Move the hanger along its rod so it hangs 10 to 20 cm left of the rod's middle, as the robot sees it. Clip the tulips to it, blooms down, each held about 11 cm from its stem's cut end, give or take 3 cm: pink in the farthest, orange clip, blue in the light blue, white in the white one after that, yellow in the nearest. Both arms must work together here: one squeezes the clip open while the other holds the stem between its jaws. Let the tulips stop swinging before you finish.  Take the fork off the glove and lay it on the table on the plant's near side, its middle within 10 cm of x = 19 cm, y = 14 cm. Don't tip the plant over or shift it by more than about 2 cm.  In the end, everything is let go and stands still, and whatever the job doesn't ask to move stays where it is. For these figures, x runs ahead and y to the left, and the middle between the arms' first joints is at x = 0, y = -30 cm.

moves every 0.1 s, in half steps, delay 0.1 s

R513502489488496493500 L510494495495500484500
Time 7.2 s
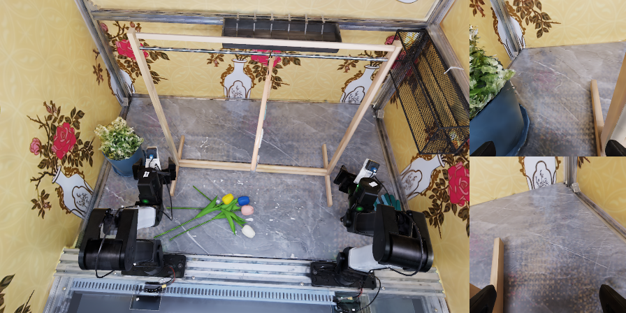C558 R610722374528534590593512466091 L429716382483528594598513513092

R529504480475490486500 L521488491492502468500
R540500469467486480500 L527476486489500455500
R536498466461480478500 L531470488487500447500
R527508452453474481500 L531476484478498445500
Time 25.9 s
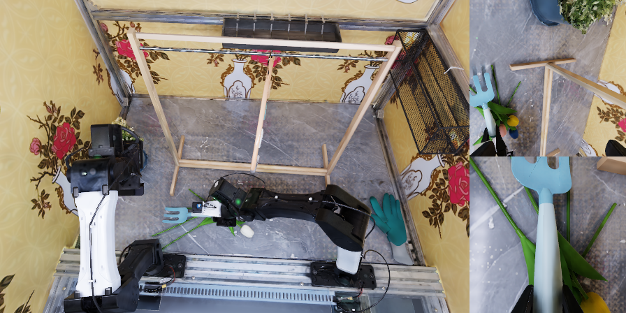C558 R482731336449584518499479598024 L434671347503584555495445584092

R396410541529492538490
R388414537529490538490
R364418541529488538490
R372418540527490538490
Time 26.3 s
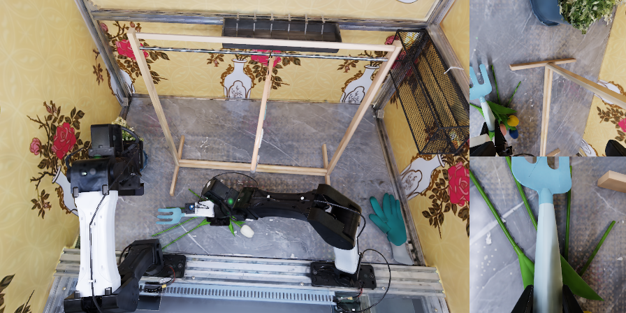C558 R476731337448584518495476597024 L434671347503584555495445584092

R370418536527490538490
R394416535526492536490
R374422536527492538490
R364430533525492539490
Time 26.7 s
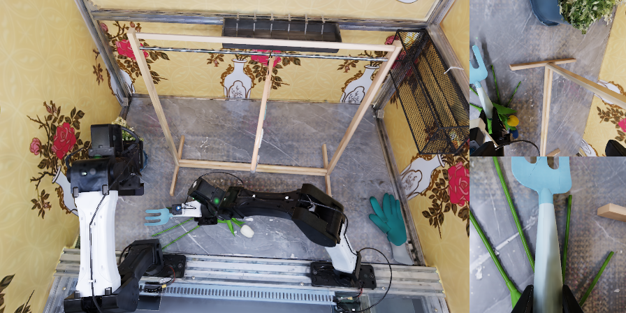C558 R466732337447583518491473596024 L434671347503584555495445584092

R378428532523494539490
R374430530522494537490
R396422531520496537490
R376424530521496539490
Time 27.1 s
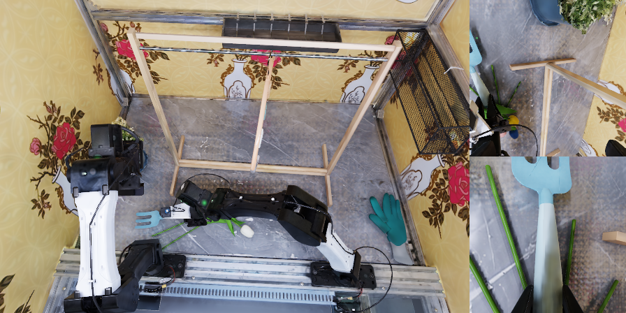C558 R457735337447583518488471595024 L434671347503584555495445584092

R369434524519498539490
R353444523519498539490
R375440520518498537490
R379442520516500537490
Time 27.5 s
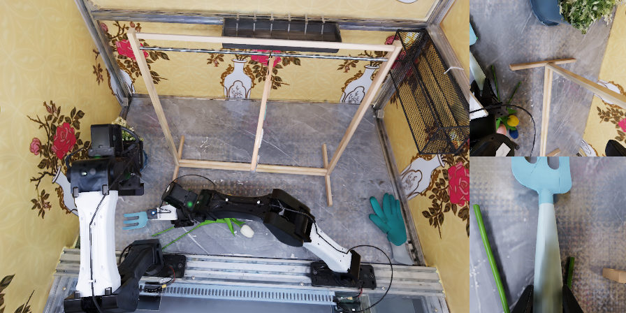C558 R445738337446582519486469594024 L434671347503584555495445584092

R381438522514502537490
R371436526515504539490
R383440522514504537490
R409438520512504535490
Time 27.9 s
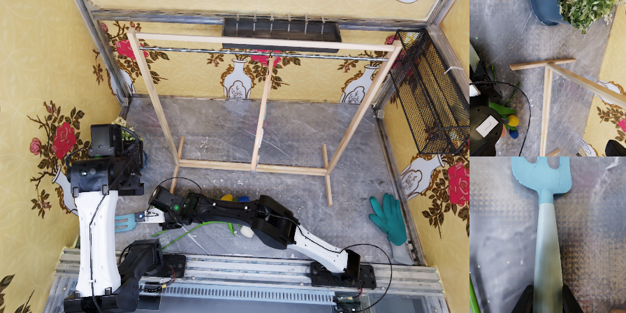C558 R434741337444581520486467593024 L434671347503584555495445584092

R429450521510502531490
R439458522510502531490
R439466522510502531490
R441470522510502531490
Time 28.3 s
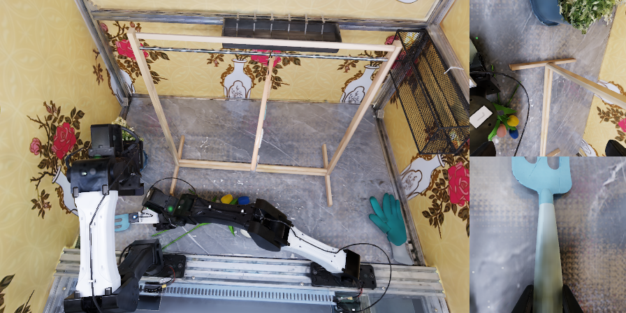C558 R431741337444580520486466593024 L434671347503584555495445584092

R439476522510502531490
R441482520510502531490
R443488520508502530490
R445494518508502528490
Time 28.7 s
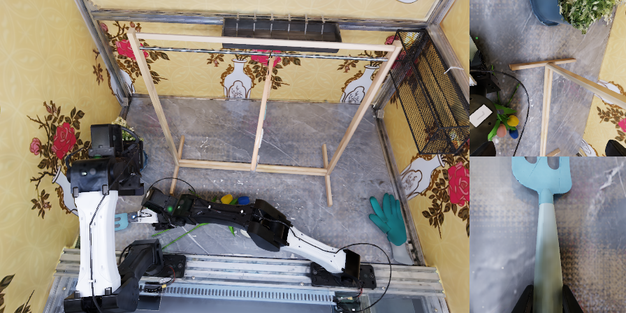C558 R429741337442579521487465593024 L434671347503584555495445584092

R449494517508502526490
R453494515508502526490
R457494515508500524490
R459494515505500522490
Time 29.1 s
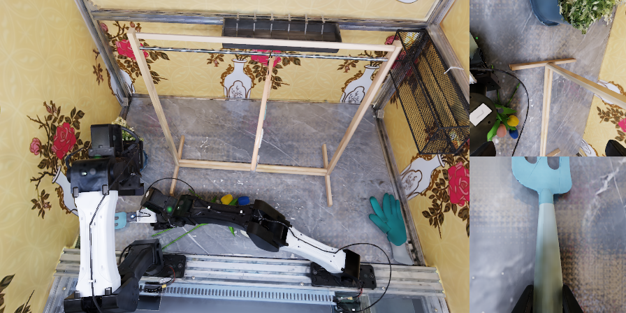C558 R428741338441577522488464593024 L434671347503584555495445584092

R459494513505500522490
R459494513505500522490
R463494512505500520490
R471494510505500518490
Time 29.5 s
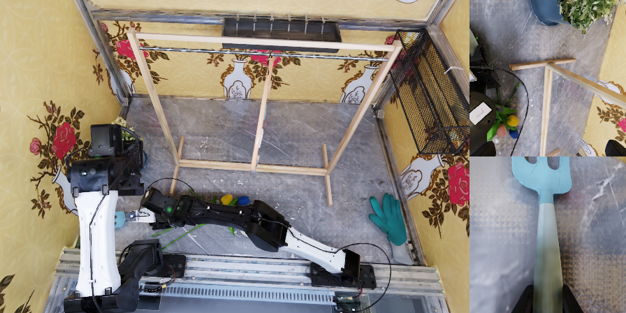C558 R425741338437574523490463592024 L434671347503584555495445584092

R478496507503500512490
R486496505503500508490
R492496503
R496498502
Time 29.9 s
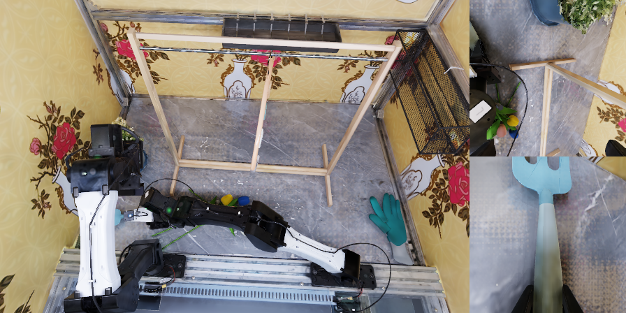C558 R423740339434571524492461592024 L434671347503584555495445584092

hold
hold
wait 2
R500498500500500500518
R500498500500500500518
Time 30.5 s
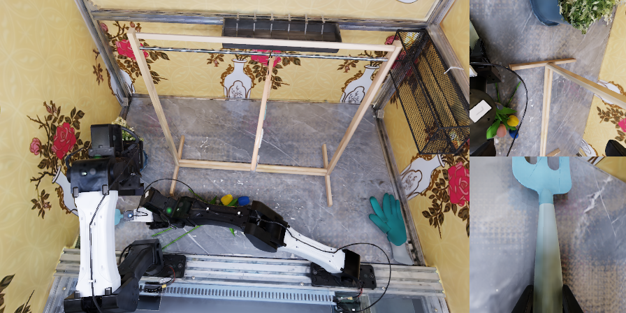C558 R423740339434571524492461592024 L434671347503584555495445584092

R500498500500500500517
R502496498
R502496496
R502498496
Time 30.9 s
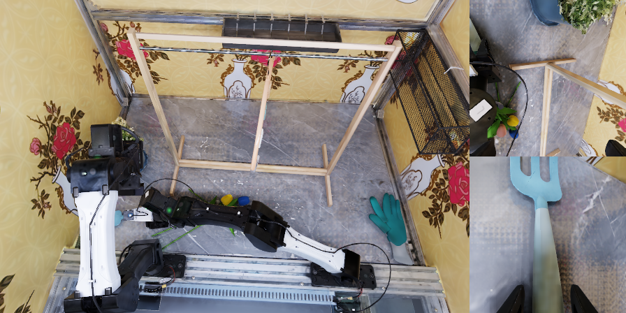C558 R422741340433570525492460591041 L434671347503584555495445584092

R502484498
R502470496
R514444493
R523416490
R523412490
R535392488500500504505
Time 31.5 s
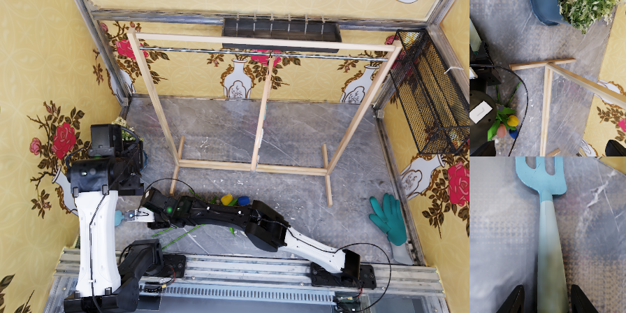C558 R426741339437574523490463592041 L434671347503584555495445584092

R537368490503500510505
R533358490503500514500
R508358499507500522508
R510354501508500528508
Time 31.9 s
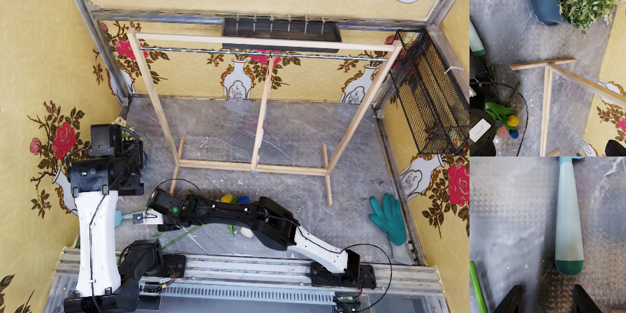C558 R435739335444580520486467593047 L434671347503584555495445584092

R528358496506500526500
R548354493506500524500
R514350505508500532500
R485356513510500535500
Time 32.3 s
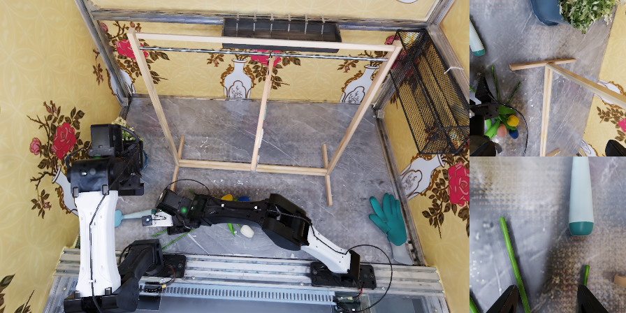C558 R446735332448584518484470594053 L434671347503584555495445584092

R469372516510500535500
R499380510508502532500
R526370502506502532500
R546354499504502534500
